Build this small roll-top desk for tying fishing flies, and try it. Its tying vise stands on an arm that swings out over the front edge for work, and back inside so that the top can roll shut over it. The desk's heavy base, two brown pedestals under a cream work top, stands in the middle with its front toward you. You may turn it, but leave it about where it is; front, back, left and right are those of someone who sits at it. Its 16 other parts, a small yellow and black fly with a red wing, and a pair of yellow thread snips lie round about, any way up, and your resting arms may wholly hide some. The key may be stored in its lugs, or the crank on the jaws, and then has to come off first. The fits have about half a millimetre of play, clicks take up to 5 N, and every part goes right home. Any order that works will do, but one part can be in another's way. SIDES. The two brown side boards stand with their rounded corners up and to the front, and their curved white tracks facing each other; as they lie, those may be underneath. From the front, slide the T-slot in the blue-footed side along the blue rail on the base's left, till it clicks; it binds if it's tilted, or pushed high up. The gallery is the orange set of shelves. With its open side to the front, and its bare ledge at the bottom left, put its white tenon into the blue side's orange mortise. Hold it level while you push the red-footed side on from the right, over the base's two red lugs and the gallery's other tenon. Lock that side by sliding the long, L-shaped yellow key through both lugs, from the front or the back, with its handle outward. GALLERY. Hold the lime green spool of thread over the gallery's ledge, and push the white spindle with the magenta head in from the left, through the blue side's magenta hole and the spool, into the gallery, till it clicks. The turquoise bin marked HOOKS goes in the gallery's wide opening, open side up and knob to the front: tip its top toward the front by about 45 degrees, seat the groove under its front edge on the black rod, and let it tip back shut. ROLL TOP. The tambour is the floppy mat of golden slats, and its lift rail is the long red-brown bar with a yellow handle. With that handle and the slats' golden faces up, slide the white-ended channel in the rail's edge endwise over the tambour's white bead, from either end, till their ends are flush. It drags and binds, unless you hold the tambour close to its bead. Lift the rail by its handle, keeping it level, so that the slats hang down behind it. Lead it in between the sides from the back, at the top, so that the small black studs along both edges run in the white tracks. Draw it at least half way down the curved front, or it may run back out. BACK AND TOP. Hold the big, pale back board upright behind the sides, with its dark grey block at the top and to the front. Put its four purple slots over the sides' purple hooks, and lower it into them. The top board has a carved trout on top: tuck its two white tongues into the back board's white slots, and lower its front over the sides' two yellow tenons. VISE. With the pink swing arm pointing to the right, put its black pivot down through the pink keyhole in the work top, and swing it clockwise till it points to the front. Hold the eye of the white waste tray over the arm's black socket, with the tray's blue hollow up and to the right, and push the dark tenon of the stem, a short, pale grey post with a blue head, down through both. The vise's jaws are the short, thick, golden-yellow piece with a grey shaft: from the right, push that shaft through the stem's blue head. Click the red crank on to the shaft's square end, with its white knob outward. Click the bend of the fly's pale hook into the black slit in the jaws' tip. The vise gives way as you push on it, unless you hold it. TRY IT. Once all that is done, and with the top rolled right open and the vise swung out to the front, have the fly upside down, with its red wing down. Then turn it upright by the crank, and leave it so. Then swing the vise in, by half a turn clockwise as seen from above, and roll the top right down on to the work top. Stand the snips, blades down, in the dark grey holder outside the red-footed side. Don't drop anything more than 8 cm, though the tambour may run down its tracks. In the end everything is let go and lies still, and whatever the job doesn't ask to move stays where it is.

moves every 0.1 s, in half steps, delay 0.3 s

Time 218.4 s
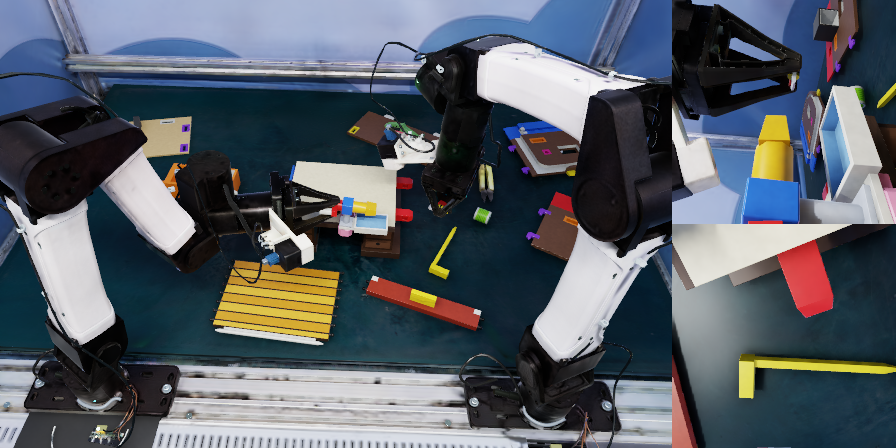C548 R545644388495600498543504590025 L508636382599501515500600492017

R467494486494478500500
R475494483494476500500
R478494480497474500500
R477496487497482500500
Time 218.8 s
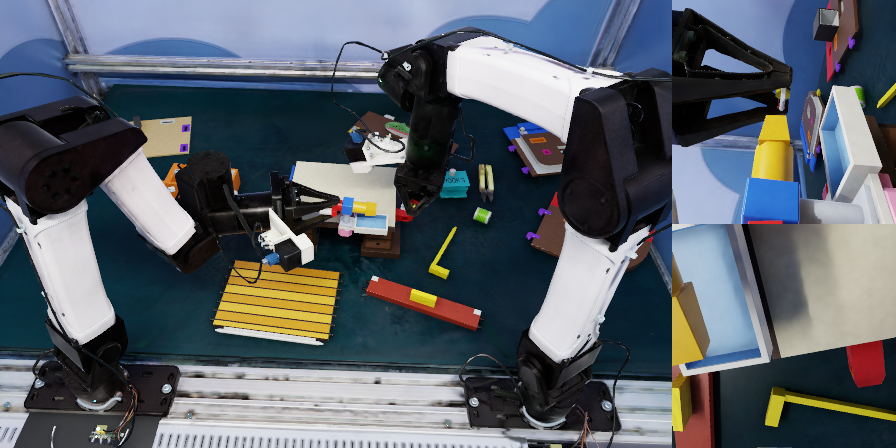C548 R534641385495600496529505596025 L508636382599501515500600492017

R477498495497488500500
R479498502499494501500
R479502505
R480504504
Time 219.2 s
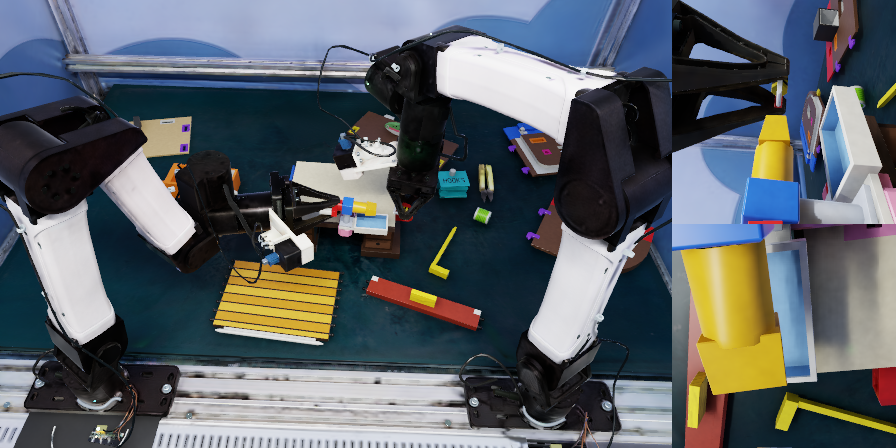C548 R531640382495600495520506598025 L508636382599501515500600492017

R478504504
R478504504
R485504502
R492506503
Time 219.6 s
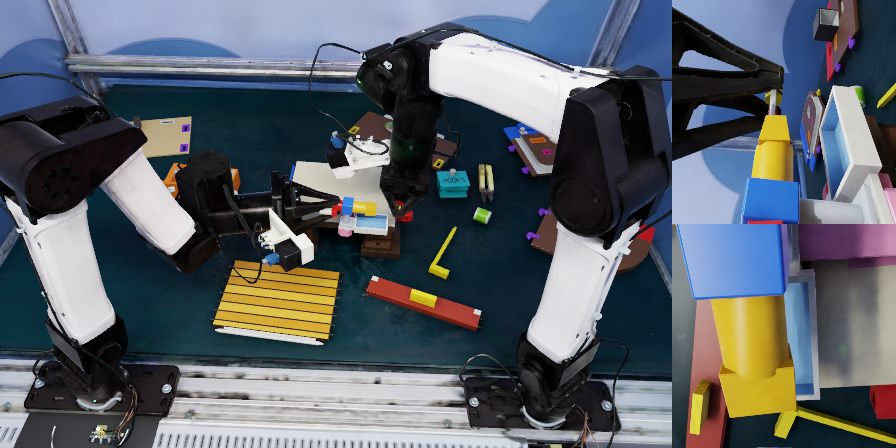C548 R528639383495600495518506598025 L508636382599501515500600492017

R494506503
R496506504
R496506504
R494506503
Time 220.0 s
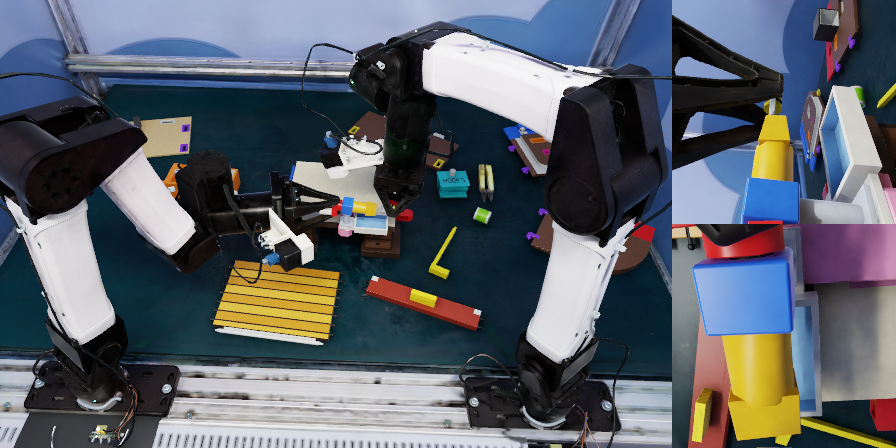C548 R527639383495600495518506598025 L508636382599501515500600492017

R496504502
hold
hold
hold
hold
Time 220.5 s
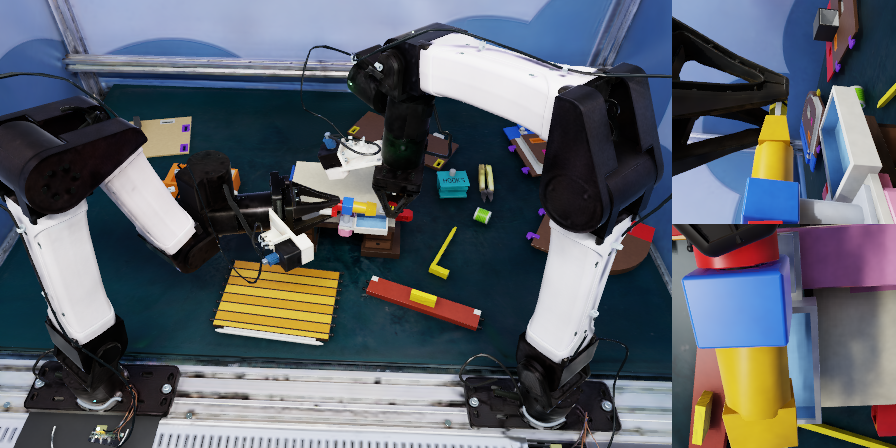C548 R526640383495600494518507598025 L508636382599501515500600492017

hold
R500500500494500497500
R499500499490500496500
R496502499488500495500
R497502494488500495500
R500500492491500498500
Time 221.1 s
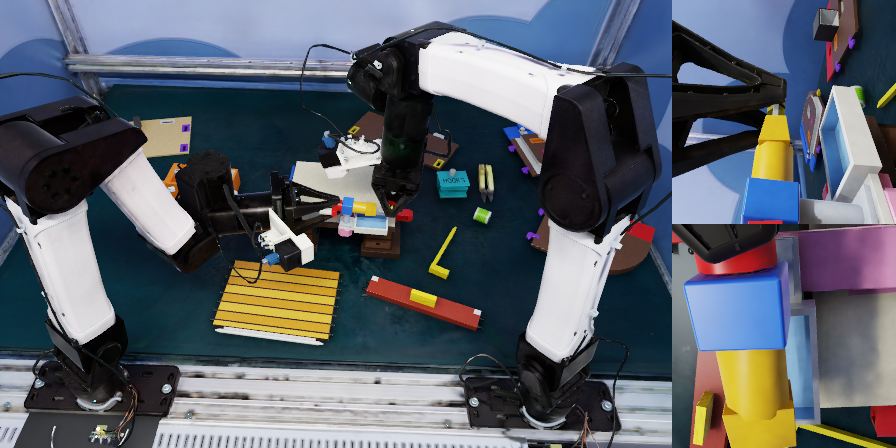C548 R526639383495600493518508598025 L508636382599501515500600492017

R497498492
R495498493
R493498496
R491500498
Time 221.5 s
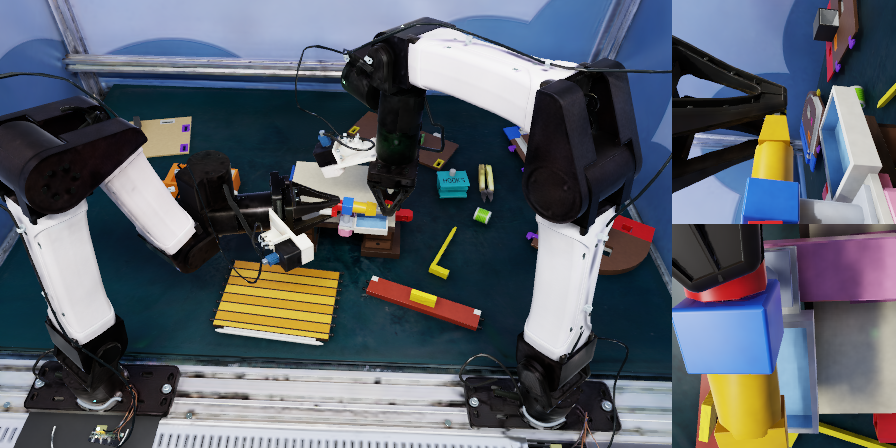C548 R525640383497599489518512598025 L508636382599501515500600492017

R489500498
R490500499
R494500500
hold
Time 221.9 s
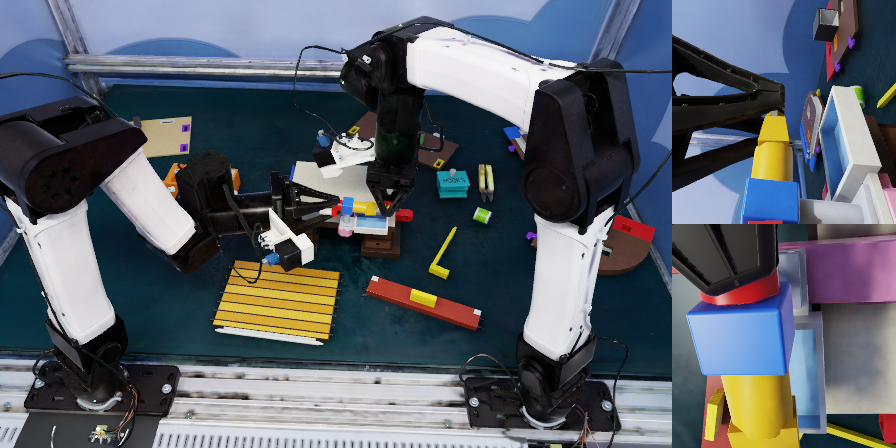C548 R524640383497599488518513597025 L508636382599501515500600492017

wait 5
R496500502 L500498497
R492500503 L501500496
R490500505500498503500
R492500503
R490500505 L501498496
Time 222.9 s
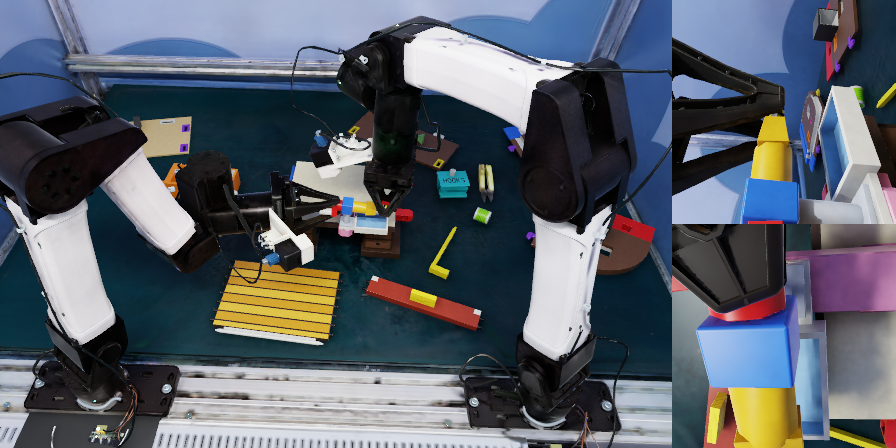C548 R524639383497599488518513597025 L508637382599501515500600492017

R488500505502498504500 L501498496
R486500506503496506500 L503498494500502500490
R483500507505496507500 L503498494
R485500508505496507500 L503498494
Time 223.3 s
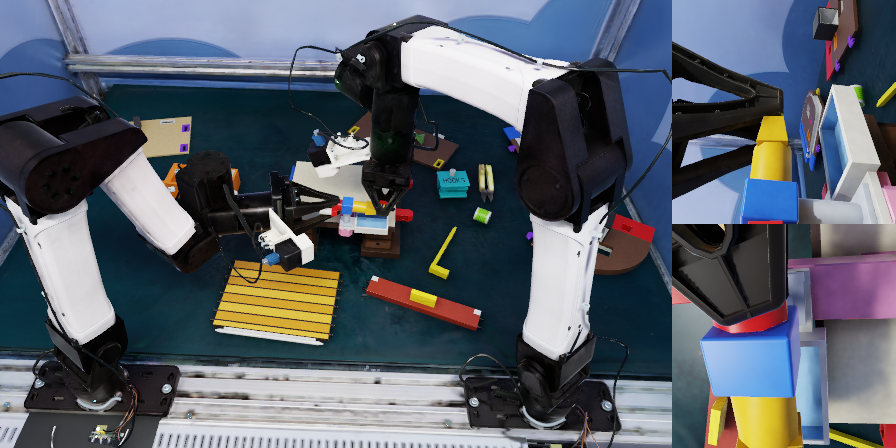C548 R523639383497599487518513597025 L508637382599501516500600492017

R485500508505496507500 L503498494
R485500508505498507500 L503498494
R485500508505498507500 L503498494
R485500508505498507500 L501498496
R486500506503498506500 L501498496
R488500505503498506500 L501498496
R488500505503498506500 L501498496
R488500505503498506500 L501498496
R489500506 L501498496
R489500506 L501498496
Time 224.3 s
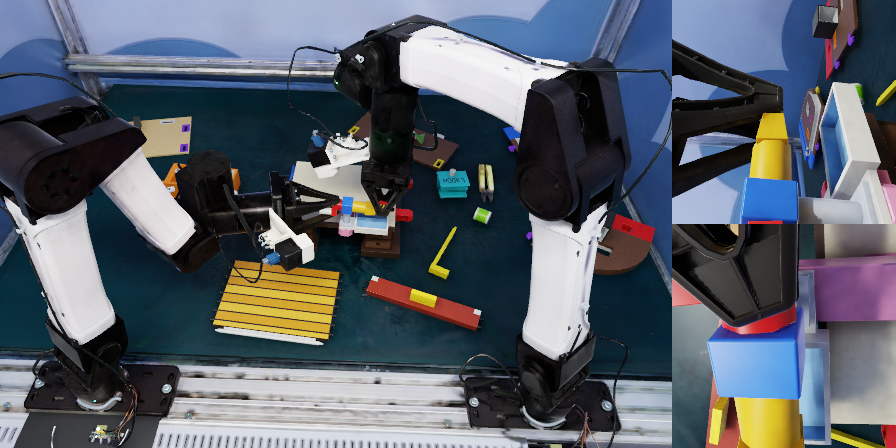C548 R523639383497599487518514597025 L508637382599501516500600492017

R489500506 L501498496
R489500506 L503498497
R490500505 L503498497
R490500505 L503498497
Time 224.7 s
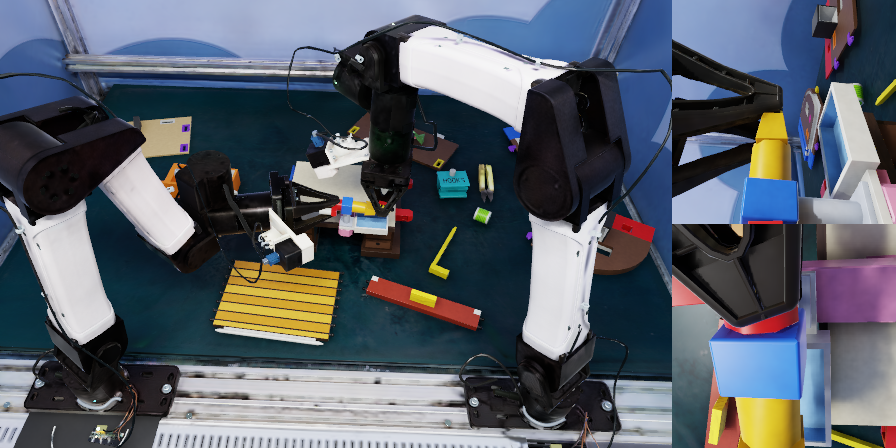C548 R523639383497599487517514598025 L508637382599502516500600491017

R490500505 L503498497
R490500505
R490500505
R490500505 L503498497
R490500505
R489500506 L503498497
R486500506503502506500 L501498496
R483500507503502506500 L503498494500504500490
R482498508505502507500 L504498493
R479498508505504507500 L504498493
R478498510505504507500 L504498493
R475498510505504510500 L505498491501506499490
R472498510505504510500 L504498490501506499490
R472498510505504510500 L504496490501506499490
R472498510505504510500 L505496491501506499490
R474498511505504510500 L504498490501506499490
R474498511505504510500 L504498490501506499490
R474498511505504510500 L505496491501506499490
R472498510505504510500 L504498490501506499490
R472498510505504510500 L504496490501506499490
R474498511505504510500 L504496490501506499490
R472498510505504510500 L504498490501506499490
R472498510505504510500 L505496491501506499490
R474498511505504510500 L505496491501506499490
